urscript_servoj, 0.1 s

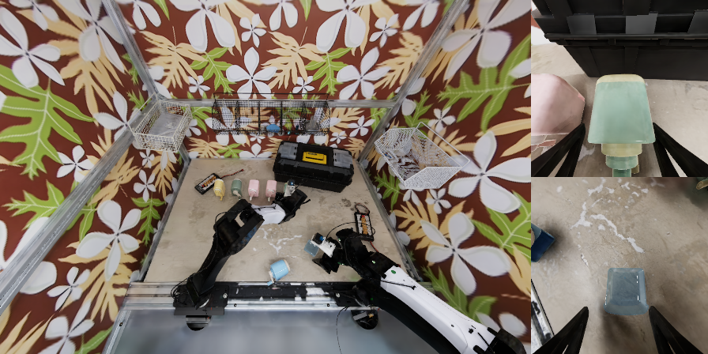R joints 28 41 13 -28 -17 -22, 146 -167 35, 31 50 -81, 83 -56 -2, 77. L joints -50 130 83 3 -34 -26, 434 -57 39, 81 -10 -58, -15 -99 -4, 85. Camera -44 63 795, 63 0 -78, 0 -100 0
servoj([0.4888, 0.7133, 0.2266, -0.4949, -0.2909, -0.3784]) # right
rq_move(45) # right
servoj([-0.8694, 2.2659, 1.4474, 0.0608, -0.6010, -0.4488]) # left
rq_move(24) # left

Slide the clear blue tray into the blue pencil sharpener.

servoj([0.4852, 0.7709, 0.1757, -0.3437, -0.2714, -0.3641]) # right
rq_move(46) # right
servoj([-0.8788, 2.1452, 1.4483, -0.0288, -0.5921, -0.4509]) # left
rq_move(25) # left
